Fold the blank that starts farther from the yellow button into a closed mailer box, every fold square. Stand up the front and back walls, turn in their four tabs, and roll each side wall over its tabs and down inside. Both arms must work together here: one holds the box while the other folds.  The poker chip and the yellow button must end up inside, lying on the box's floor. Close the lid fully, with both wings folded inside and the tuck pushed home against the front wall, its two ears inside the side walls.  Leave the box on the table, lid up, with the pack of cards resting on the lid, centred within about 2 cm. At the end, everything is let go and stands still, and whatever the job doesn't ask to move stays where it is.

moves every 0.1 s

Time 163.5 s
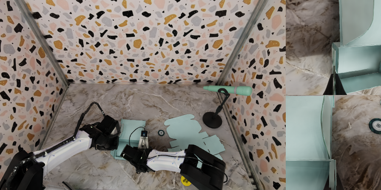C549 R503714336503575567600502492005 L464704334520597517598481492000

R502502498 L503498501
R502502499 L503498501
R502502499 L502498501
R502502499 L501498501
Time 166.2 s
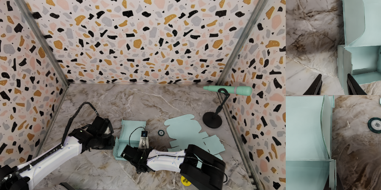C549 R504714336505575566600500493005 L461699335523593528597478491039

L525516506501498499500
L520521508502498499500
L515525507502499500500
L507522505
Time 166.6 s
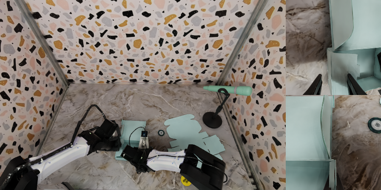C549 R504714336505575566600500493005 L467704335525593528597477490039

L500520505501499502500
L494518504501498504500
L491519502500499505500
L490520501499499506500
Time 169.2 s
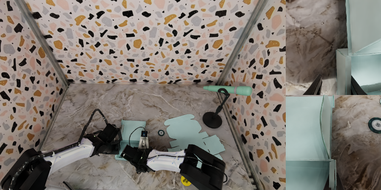C549 R503714336504575566600501493005 L464714335518595527598484491039

L499501499500498504460
L499502499500496508460
R502500499 L500501499500497509482
R505500499 L500502499499498507493
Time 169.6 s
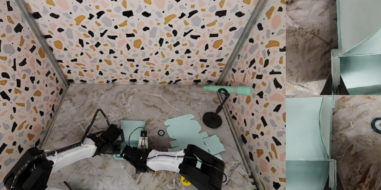C549 R502714336503575566600502493005 L465714335514595529599489491006

R505500499 L504502499499500504494
R505500499 L506502499499500502494
R505500499 L505502499
R504500499 L505502499
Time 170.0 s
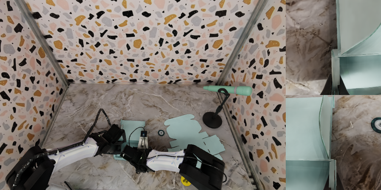C549 R502714336503575566600503493005 L465714335510595529599492491006

R504499499 L505502499
R504499499 L505502499
R504499499 L505502499
R503500499 L505502499
R503500499 L505502498
R503500499 L505502499
R503500499 L505502498
R503499499 L505502498
R503500499500500498530 L505502498499500499529
R503500499500500498530 L505502499499500499529
R501499501500500500521 L505501499499500499521
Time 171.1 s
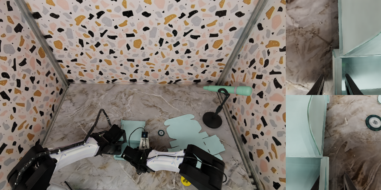C549 R505715335507576564600497493033 L465715335509596528599493491033

R493495504502500504500 L505498500
R492495504502500504500 L505496501
R492495504502500504500 L504496501
R492495504502500504500 L504496501
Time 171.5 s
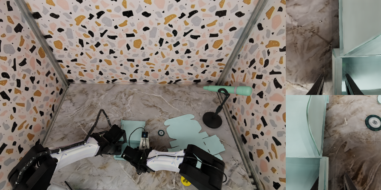C549 R505715335507576564600497493033 L465715334510596527599492492033

R496490502501500502500 L500491498499500501500
R501484499500500499500 L496485494497500502500
R504470497499500498500 L494472492497500503500
R505457496499500498500 L493462489497500503500
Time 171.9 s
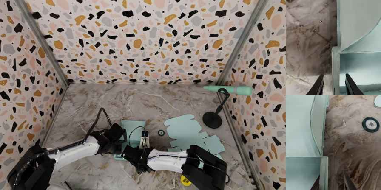C549 R506711335507576564600497493033 L466711334509596526599493492033

R506454488494499502500 L488455486497502501500
R509459481489498505500 L482455482495504499500
R519471473483497506500 L470463477493505498500
R525480469479497507500 L461471476492506498500
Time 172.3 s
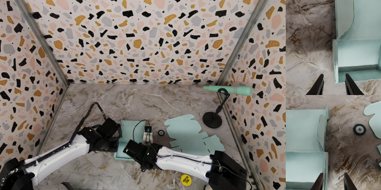C549 R508697331501580560600504493033 L462697331513596524599489491033

R523489472480497506500 L464480478492506499500
R528497468479496504500 L466485480494509496500
R532503465478495502500 L466488481495510493500
R530504467481495501500 L469490484497510493500
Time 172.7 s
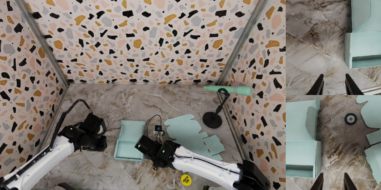C549 R517692325494588547599510492033 L450691329519596522598483490033

R530505467482495500500 L468496481498510492500
R531509466482495498500 L466503478497511491500
R532512467482495497500 L465506479497510491500
R534514465482495496500 L473505483498506493500
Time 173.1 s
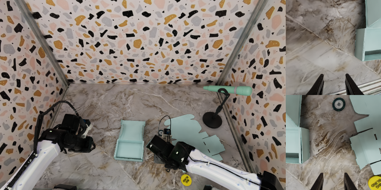C549 R526692318493592537599510492033 L438690327525595521597476490033

R534514464482494496500 L482504487498503495500
R536516462481494495500 L485504490498498497500
R525513470485495496500 L490503491499498498500
R523512471486496497500 L496503491
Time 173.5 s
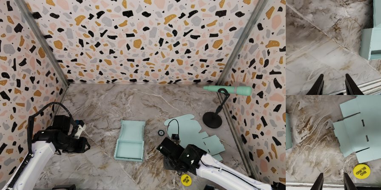C549 R537695310495597525600506494033 L431691327527594521596474493033

R524513472486496498500 L501503491499502498500
R530514470485497497500 L502503492498502498500
R531513469485497497500 L501503492498502498500
R521510474487496498500 L501502493
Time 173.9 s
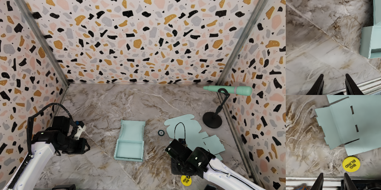C549 R545698304497599517600504493033 L431691326528594520596473492033

R518510475487496498500 L501501495
R516509476488496498500 L501500498
R516510476488496498500
R514508477488496498500
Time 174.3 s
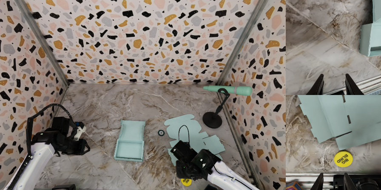C549 R550699300498599511600502494033 L431691325529594520596472491033

R512507479489496499500
R509506481490497499500
R508506481490497499500
R507506482490497499500
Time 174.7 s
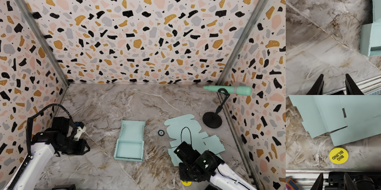C549 R553700297499600508600502495033 L431691325529594520596472491033

R508506483491497499500
R507505483491498500500
R505504485492498500500
R502503487492498500500
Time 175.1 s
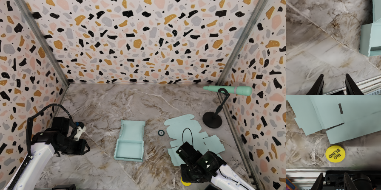C549 R555701296499600506600501496033 L431691325529594520596472491033

R501503488493498500500
R500503488493498500500
R500503489493499500500
R500503489493499501500
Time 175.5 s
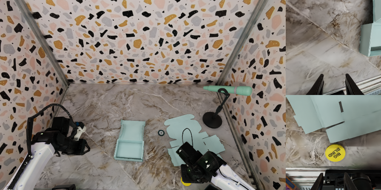C549 R555701295499600504600501497033 L431692325529594519596472491033

R500503490494499500500
R500502493496499500500
R500501496
hold
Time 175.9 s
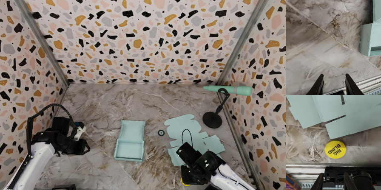C549 R555701293499600500600501497033 L431692325529594519596472491033

hold
hold
hold
R501513505500500500538
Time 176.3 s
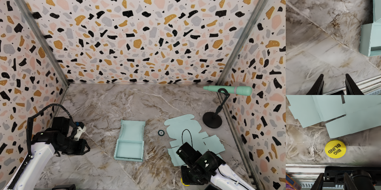C549 R555702293499600499600501497042 L431692325529594519596472491033

R502523508500500500538
R502529511501500500520
R499523514503499502500
R496518513504499502500
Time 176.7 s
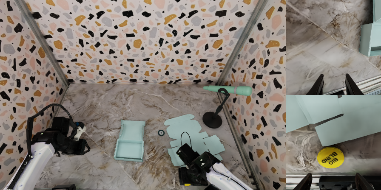C549 R557710293501600496600499497070 L431692325529594519596472491033

R494514513505499503500
R495513511504499502500
R496511509504500502500
R496509509503500502500
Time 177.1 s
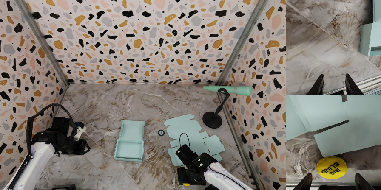C549 R557715294500600497600500498070 L431692325529594519596472491033

R497507508503500502500
R497507507503500502500
R497508506503500501500
R497507506503501501500
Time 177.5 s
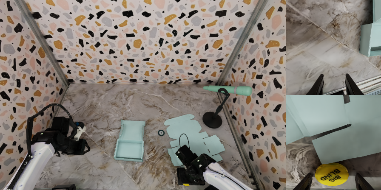C549 R557717295500600497600500498070 L431691325529594519596472491033

R497504506
R498502505
R498502505
R498502505
R498502505
R498502505
R498502505
R498502505
R498502505502501501473
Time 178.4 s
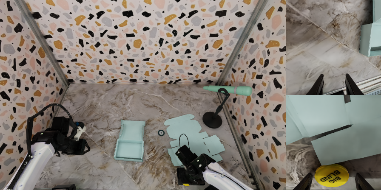C549 R557718295500600497600500498065 L431691325529594519596472491033

R498502505502501501473
R497502505502501502485
R497502504502501502493
R497502504502501502493
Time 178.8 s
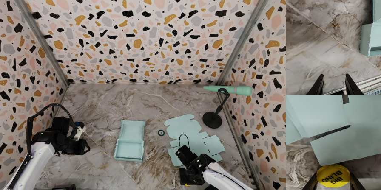C549 R557718295500600498600500498051 L431691325529594519596472491033

R497502504502501502493
R497502504
R497502504
R497502504
R497502504
R492481511
R488460518
R480446525
R478443524
R476459517500503499490
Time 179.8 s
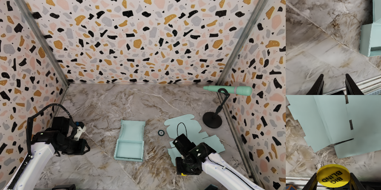C549 R550703304497600502600503498051 L431691325529594520596472491033

R473471513501505498490
R480483508501506498504
R477486512505507500500
R472488517507508500490
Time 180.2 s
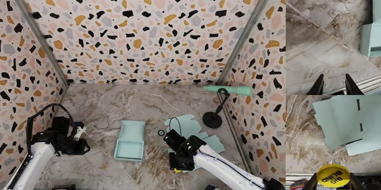C549 R543699306499600500600501496051 L431691325529594520596472491033

R467488520508507500490
R462489522509506501490
R460489523509505501504
R458490523509504501500
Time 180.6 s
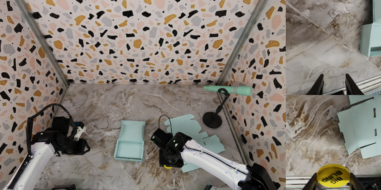C549 R531698311501600503600499495051 L431691325529594520596472491033

R456490524509504501490
R456490523510504501490
R457489522510504501490
R457490522510504501504
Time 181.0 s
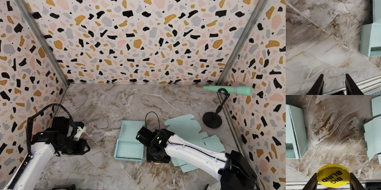C549 R518698316502600508600499494051 L431691325529594520596472491033

R457490523509504501500
R458490522509504501490
R457490522509504501490
R458490521510503500490
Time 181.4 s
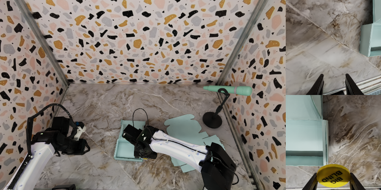C549 R504697322501599513600500493051 L431691325529594520596472491033

R461490520509503500504
R463496520509502501500
R464501519508502503490
R474501516507502503490
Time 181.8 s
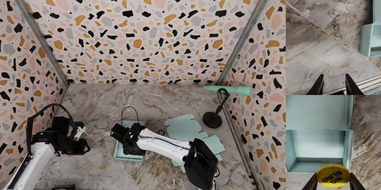C549 R492699326501599517600500493051 L431691325529594520596472491033

R481507514506502503490
R486511514506502503504
R488518514506501503500
R492523513505501502490
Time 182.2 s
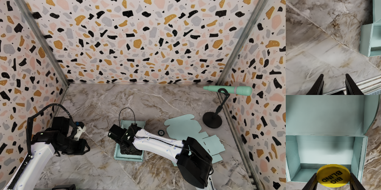C549 R489704328499598519600502493051 L431691325529594520596472491033

R496519510505501501490
R495515510505501501490
R494511511505501502504
R495511511505501501500
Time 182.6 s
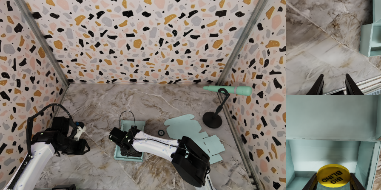C549 R488710328499598519600503493051 L431691325529594520596472491033

R497511509504501501490
R497508509504501500490
R499506508504501500490
R501505507503501499504
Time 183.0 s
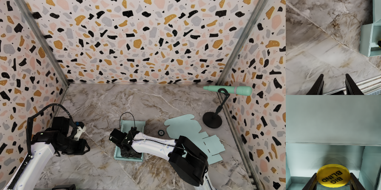C549 R488713328499598519600503493051 L431691325529594520596472491033

R504506506503501498500
R504506506503501498490
R504504506503501498490
R502502507503501499504
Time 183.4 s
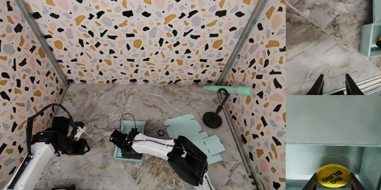C549 R489715328500598518600501493051 L431691325529594520596472491033

R501500507503501499500
R501500508503501499490
R501499508503501499490
R501499507503501499490
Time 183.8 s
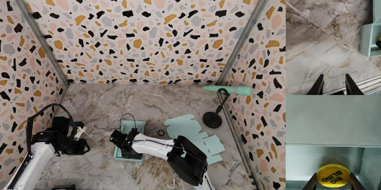C549 R489716328500598518600501493051 L431691325529594520596472491033

R500498507503501499504
R500498506503501500500
R499498505502501500490
R498497503
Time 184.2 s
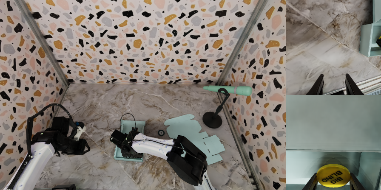C549 R490716329502598520600500493051 L431691325529594520596472491033

R498498502501500501504
R497498501
R498498500500500501490
R498498500
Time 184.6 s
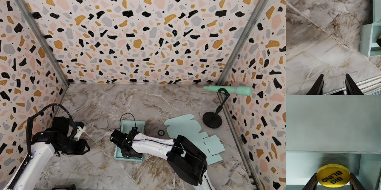C549 R490716330502598521600500493051 L431691325529594520596472491033

R499499500500500501504
R499499500
R500500499500500500490
hold
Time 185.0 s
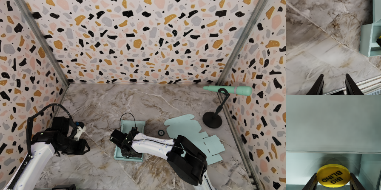C549 R489715330501598521600500493051 L431691325529594520596472491033

R500500499500500500514
R500500499500500500508
hold
hold
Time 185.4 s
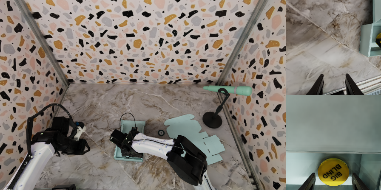C549 R489715330501598521600500493059 L431691325529594520596472491033

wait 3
R506490496498500498500
R511480493497500495500
R512465494498500497500
R510453496499499501500
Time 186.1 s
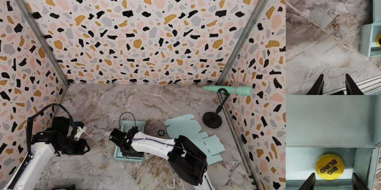C549 R491712329504598520600497493059 L431691325529594520596472491033

R509455496
R514454499500499506500
R520456500500499509500
R532467505496503507500
